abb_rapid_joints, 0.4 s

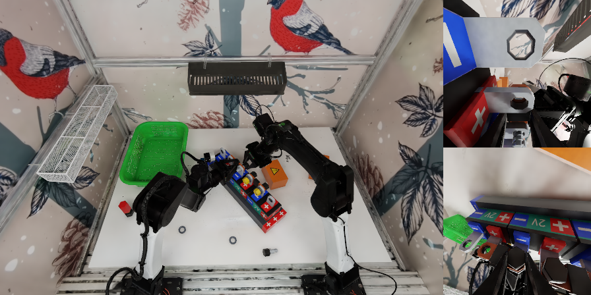R joints 26 125 121 -69 -22 83, 412 -41 147, 6 45 -89, -81 -51 -31, 24. L joints -26 118 48 70 27 -89, 423 7 138, 60 -80 -1, 1 -1 100, 31. Camera -111 72 887, 64 -1 -77, -2 -100 0
T_ROB_R: MoveAbsJ [26.1,125.3,121.2,-69.4,-22.1,82.6], vmax, fine, tool0;
T_ROB_R: g_MoveTo 23.6;
T_ROB_L: MoveAbsJ [-26.2,118.0,48.5,70.0,27.0,-89.2], vmax, fine, tool0;
T_ROB_L: g_MoveTo 31.3;

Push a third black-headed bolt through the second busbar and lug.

T_ROB_R: MoveAbsJ [26.7,123.4,118.3,-67.2,-21.7,82.3], vmax, fine, tool0;
T_ROB_R: g_MoveTo 0.0;
T_ROB_L: MoveAbsJ [-26.2,118.0,48.5,69.9,27.0,-89.2], vmax, fine, tool0;
T_ROB_L: g_MoveTo 0.0;
